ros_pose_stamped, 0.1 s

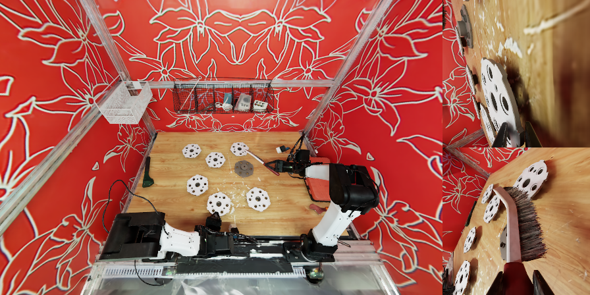R 407 -202 82, 41 82 -40, 41 -56 -72, 30. L 143 94 29, 81 -16 -57, -55 12 -82, 14. Camera -60 64 791, 64 1 -76, 0 -100 -1
right_pose: {position: {x: 0.4069, y: -0.2024, z: 0.0816}, orientation: {x: -0.833, y: -0.085, z: -0.296, w: 0.460}}
right_gripper: {position: 0.0299}
left_pose: {position: {x: 0.1429, y: 0.0938, z: 0.0290}, orientation: {x: -0.556, y: 0.688, z: -0.359, w: 0.297}}
left_gripper: {position: 0.0145}

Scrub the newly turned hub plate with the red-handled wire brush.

right_pose: {position: {x: 0.3726, y: -0.1695, z: 0.1123}, orientation: {x: -0.806, y: -0.085, z: -0.249, w: 0.530}}
right_gripper: {position: 0.0000}
left_pose: {position: {x: 0.1429, y: 0.0938, z: 0.0291}, orientation: {x: -0.556, y: 0.688, z: -0.359, w: 0.298}}
left_gripper: {position: 0.0106}
